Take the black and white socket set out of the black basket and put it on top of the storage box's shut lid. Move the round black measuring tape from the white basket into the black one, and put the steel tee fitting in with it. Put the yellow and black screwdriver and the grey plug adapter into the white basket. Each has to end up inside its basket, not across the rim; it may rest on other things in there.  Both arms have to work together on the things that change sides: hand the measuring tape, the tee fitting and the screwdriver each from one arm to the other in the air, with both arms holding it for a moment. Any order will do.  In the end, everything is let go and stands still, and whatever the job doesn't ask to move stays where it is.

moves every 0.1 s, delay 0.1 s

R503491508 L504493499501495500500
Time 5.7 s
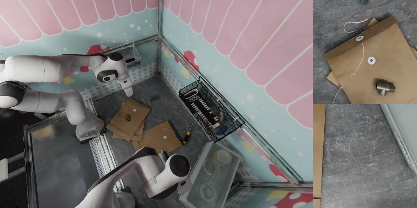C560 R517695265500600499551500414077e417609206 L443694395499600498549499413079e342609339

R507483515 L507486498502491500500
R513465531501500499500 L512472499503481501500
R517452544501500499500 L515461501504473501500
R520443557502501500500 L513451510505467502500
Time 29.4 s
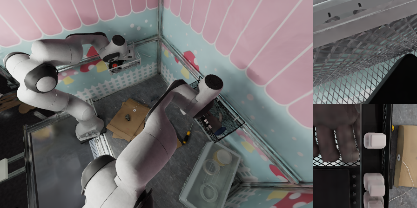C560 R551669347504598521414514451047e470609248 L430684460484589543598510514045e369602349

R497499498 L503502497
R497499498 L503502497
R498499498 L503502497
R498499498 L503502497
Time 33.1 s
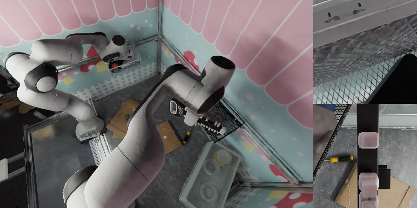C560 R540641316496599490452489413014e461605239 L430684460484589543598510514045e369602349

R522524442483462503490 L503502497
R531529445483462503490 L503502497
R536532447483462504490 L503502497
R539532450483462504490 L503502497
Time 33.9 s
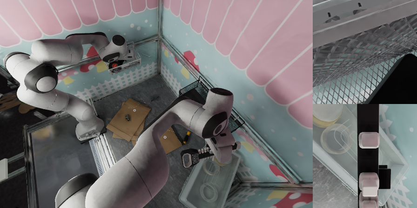C560 R559658281511587453525452416014e458603233 L430684460484589543598510514045e369602349

R539529450484461503490 L503502497
R540530449484460503490 L503502497
R538537451485462503490 L504500496500500498500
R536544454486464503490 L505499495501501497500
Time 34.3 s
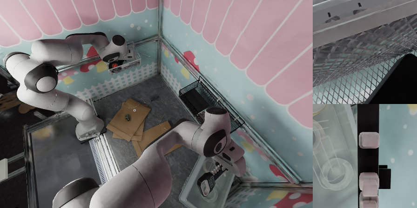C560 R571668264528579445555440442014e457603230 L430684460484589543598510514045e369602348

R527553468490473502490 L508492493505504492500
R519559481493481501490 L511485491510507487500
R512560494497489501490 L512478489515508487500
R511560503499494500490 L511473488518508488500
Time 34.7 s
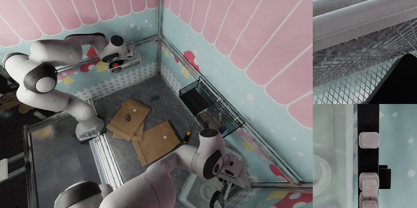C560 R575685253538574445567437462014e457603228 L432683460492587549599503511044e368602346

R513549507 L510469485520507491500
R516538508 L509465483520506494500
R518526508 L506464481520504494506
R518519507 L504464479520503494500
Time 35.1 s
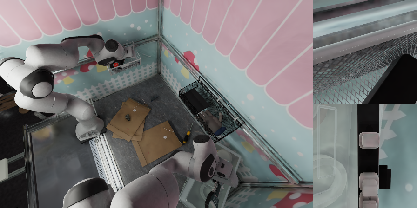C560 R574698254538574445569437463014e461603230 L434677460502577563600494504043e367603340

R518515506 L502466478521502493500
R517515505 L501468477521502493500
R517512505 L500476479515502495506
R517510505 L500482481510501497500
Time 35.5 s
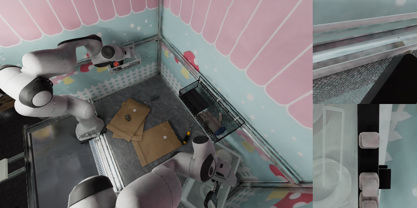C560 R574701254539574445569437463014e463604231 L434670457507565575599487502042e367605332

R517507505 L502487483506501499500
R516507505 L503490485505502500500
R516507505 L504492486504502500506
R516507505 L504492486504502500500
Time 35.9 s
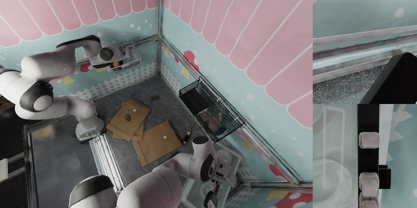C560 R574701254539574445568437463014e464604231 L434668456507564577599486502041e368606329

R515506505 L504492486504502500500
R513505505 L504492486504502500500
R510503504 L504492486504502500500
R506502503 L504492486504502500500
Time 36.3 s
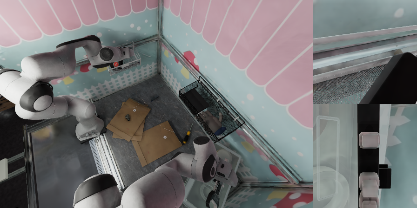C560 R578703255540574446567436463014e466605232 L434668456507564577599486502041e368606329

R502501501 L504492486504502500500
L504492486504502500500
R497500499 L504492486504502500500
R496500499 L504492486504502500500
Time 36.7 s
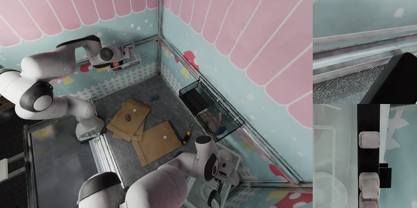C560 R579703256540574446567436463014e467605233 L434668456507564577599486502041e368606329

R496500499 L504492486504502500500
R496500499 L504492486504502500500
R496500499 L504492486504502500500
R496500499 L504492486504502500500
R496500499 L504492486504502500500
R496500499 L504492486504502500500
R496500499499499501540 L503493488505504505490
R496500499499499501540 L503494490506507509490
R496499499500500501540 L503495490506511514490
R499496500500500500538 L504495490505514517484
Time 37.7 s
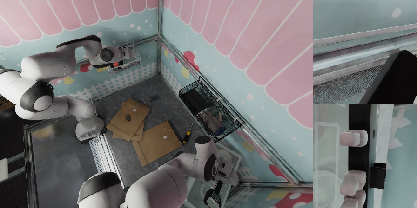C560 R578704255539574446568437463058e467605233 L433668456507562578600492498037e368606329

R501494501500500499520 L504494489504515518482
R501493501500500499510 L505494488504516519484
R500497502 L505494488504516520482
R498501503 L504494487504517520483
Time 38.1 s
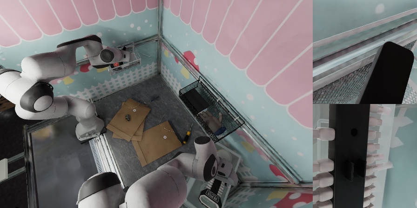C560 R578704255540574446568437463076e467605233 L434668456507562578598509485031e367606329

R495506505 L504494488503517521480
R492509505 L503494488503517521481
R488509506 L502495489503517521479
R486508507 L501495489503517521480
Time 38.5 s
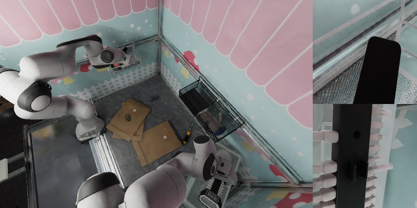C560 R577704256540574446569437464076e466605233 L436668455508562578592525470028e365606330

R483506508 L502493492501517519490
R481503509 L502492495498517516490
R477488510 L504485496495518515490
R474473511 L507478497492518514490
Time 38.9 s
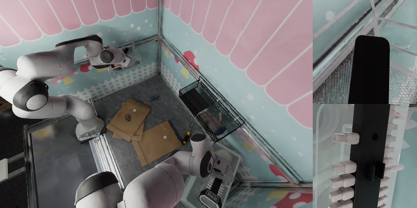C560 R574705259540574445569437465076e465605233 L437668453511563577583537458025e362606331

R471456512502502499500 L510464495491516513490
R468446513503502500500 L512450494490513512490
R463439518505498505500 L515437491490512512490
R460436523506494509500 L515429488490512512490
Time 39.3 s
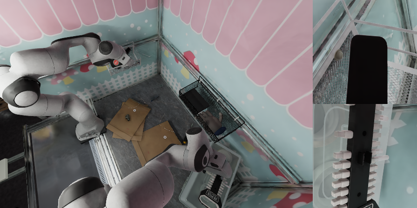C560 R567690263541573445568436465076e455603228 L441662451512575565572539442025e354606336

R457437535508489515500 L523424477488519515490
R457439545510485520500 L530422466486525517490
R457447557512481522500 L539434454484533519490
R459454565513479523500 L546447446482539519490
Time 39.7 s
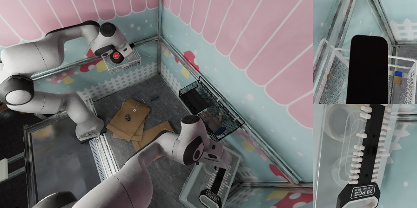C560 R553671274535583457582451472076e445602222 L450645440511585552553539425025e351606340

R460462571513477523484 L551469442481543518490
R460467575513477523484 L554485441480545517490
R461470578514476522489 L554496440481546513490
R462471579515476521500 L552501440481546511490
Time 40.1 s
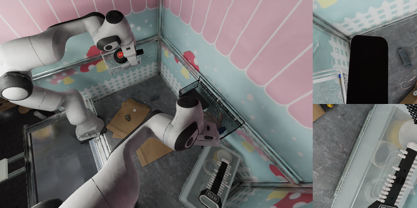C560 R539658295524594476596473490059e442602220 L466642418513595529512527405025e353604347

R463471580516475520500 L549500438482547506490
R465471582516475520500 L546497436482548503490
R466470582517474519500 L544493433482549498490
R466468583517474518500 L541490431482550495490
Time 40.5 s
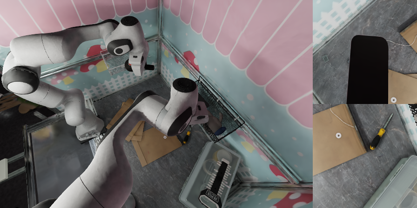C560 R526649313512599495599489510054e444602222 L480647399515599507474510404025e360603353

R466467582518474516500 L538491432483549491490
R465466582518475515500 L535493433484547488490
R466467581519476513500 L528494447487539487490
R467469581519476512500 L523494460490532487490
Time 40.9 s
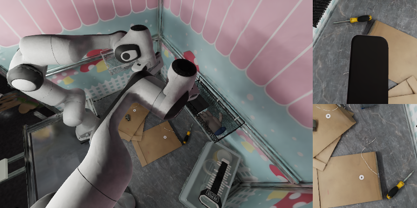C560 R511637337494598518592498539054e448602228 L493651373518596478432496427025e366602356

R475476570516481510500 L514490481494521490490
R482483560513485508500 L506487495497514492490
R494492543508491506500 L502483503499509493490
R501498530505495504500 L500481506499507493490
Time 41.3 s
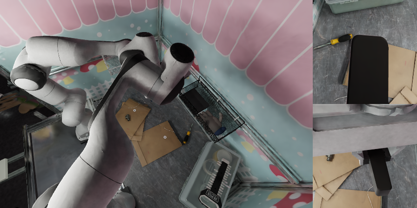C560 R502629352483594529583498555054e451603233 L496654366518594472423496437025e369602357

R505501521503498504500 L500480505499506494490
R505501516502500503500 L500481505499506494490
R505501514502500503500 L499482504499505495490
R504502513502500503500 L498485502500504496490
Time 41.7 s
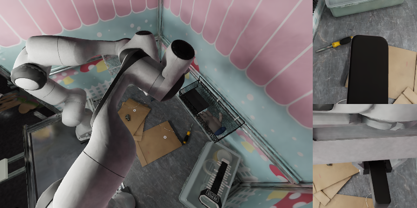C560 R502629354482594530582498557054e453603236 L497651368520593471421498439025e368602357

R505502512502500503500 L496490499500503498490
R505503509 L496496498
R504501506 L496500498
R503500502 L498502499
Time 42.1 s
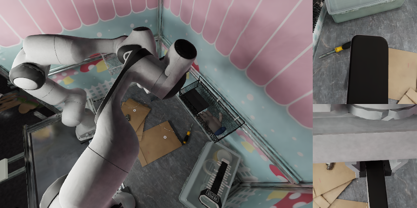C560 R503630358480593531582499557054e454604238 L496648368522593470419500441025e367602357

R501498499 L499503500
R499498498 L500503500
R499499497 L500503501
R498500497 L500502501
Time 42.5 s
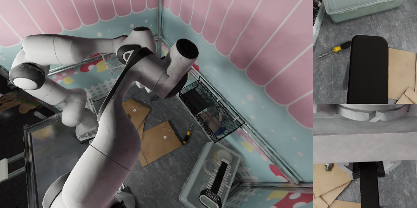C560 R503629358480593531582499557054e455604239 L496648368521593470419500441025e367602357

R498500497 L500502501
R498500497 L500502500
R498500497 L500502500
R498500497 L500502500
R498500497
R498500497
R498501497
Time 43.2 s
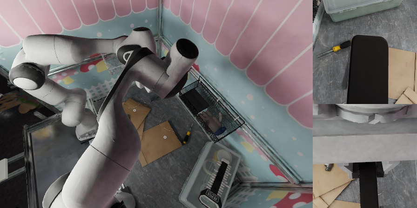C560 R503629358480593531582499557054e455604238 L496649368521593470419499441025e367602357

R499501498
R499502498
R499502499
hold
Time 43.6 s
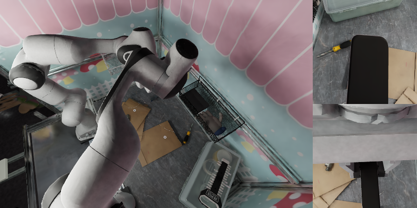C560 R503629358480593531582499557054e454604238 L496649368521593470419499441025e367602357

hold
hold
hold
hold
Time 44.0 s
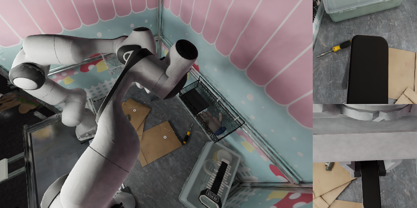C560 R503630357480593531583499556054e454604238 L496649368521593470419499441025e367602357

R499511502
R497523504
R495534506
R493541506
R493536506
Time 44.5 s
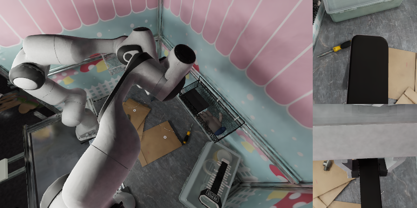C560 R503636359480593532583498556054e454603238 L496649368521593470419499441025e367602357

R493528505
R493521505
R494516506
R495511504
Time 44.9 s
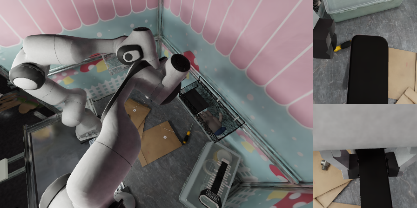C560 R501646361480593531583499556054e453603238 L496649368521593470419499441025e367602357

R496506503
R497502502501500501460
R498499502501500501460
R498499502501500500461
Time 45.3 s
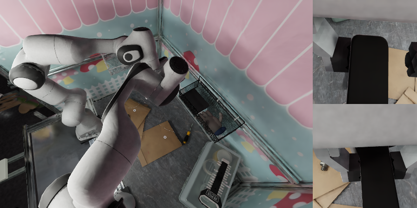C560 R502648362481593533583498555021e453603238 L495649367521593470419499441025e367602357

R494499500499499501480 L502500503
R494498500499499501480 L502500503
R494498500499499501480 L502500503
R494498500 L502500503
R494498500 L502500503
R494498500 L502500503
R494498500 L502500503
R494498500 L502500503
R494498500 L502500503
R494498500 L502500503
R494498500 L502500503
R494498500 L502500503
R494498500 L502500503
R494498500 L502500503
R494498500 L502500503
R494498500 L502500503
R494498500 L502500503500499499531
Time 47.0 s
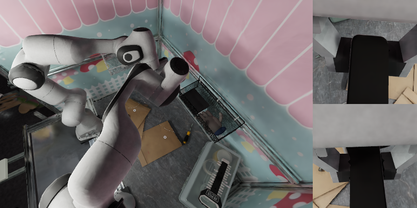C560 R502648362481593533583498555021e453603238 L495649367521593470419499441025e367602357

R494498500 L502500503500499499531
R495498500 L502500503500499500527
R502497501 L499502500499500501506
R507496499 L499502498
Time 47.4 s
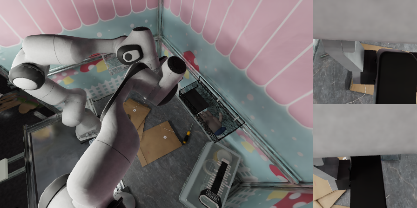C560 R498648362479593531582499557021e453603238 L496648368523593471420501440056e367602357

R507497499 L499502498
R506497500 L499502499
R505498500 L499502499
R503498501 L499502499
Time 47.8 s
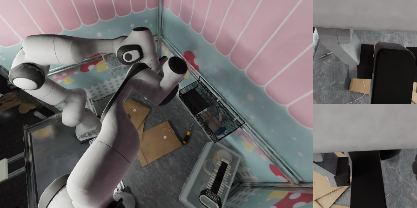C560 R500648361479593531582499557021e453603238 L496648368523593470420501440055e367602357

R502498502 L499502499
R501499502 L499501498
R501499502 L498495500
R501499502 L496487503
